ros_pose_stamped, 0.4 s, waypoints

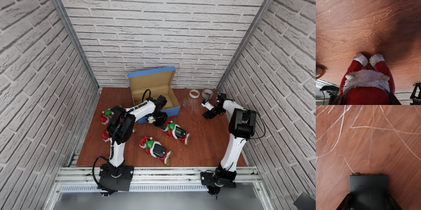R 467 -322 17, 22 22 -95, 67 -75 -2, 46. L 296 31 93, -12 -45 -88, 96 -28 1, 48. Camera -135 83 886, 61 1 -79, 7 -100 4
right_pose: {position: {x: 0.4667, y: -0.3223, z: 0.0174}, orientation: {x: -0.923, y: -0.351, z: -0.144, w: 0.066}}
right_gripper: {position: 0.0463}
left_pose: {position: {x: 0.2957, y: 0.0313, z: 0.0926}, orientation: {x: 0.777, y: 0.581, z: -0.191, w: 0.148}}
left_gripper: {position: 0.0478}

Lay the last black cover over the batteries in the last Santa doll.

right_pose: {position: {x: 0.4769, y: -0.3234, z: 0.0421}, orientation: {x: -0.920, y: -0.352, z: -0.164, w: 0.058}}
right_gripper: {position: 0.0421}
left_pose: {position: {x: 0.2957, y: 0.0311, z: 0.0926}, orientation: {x: 0.777, y: 0.581, z: -0.192, w: 0.149}}
left_gripper: {position: 0.0435}
